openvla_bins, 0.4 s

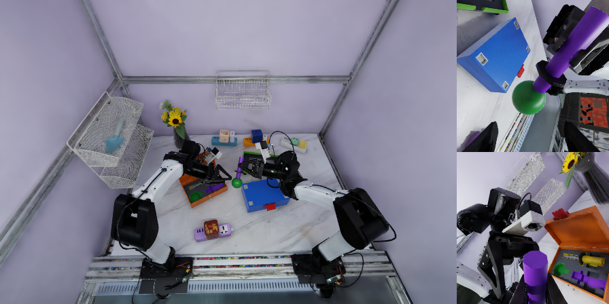R 55 53 773, -97 -18 16, 17 -7 98, 17. L -13 111 764, 90 33 28, 39 -32 -86, 66. Camera 874, 0 -64 -77

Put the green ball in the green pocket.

128 127 127 128 128 128 6 145 136 137 146 131 127 185
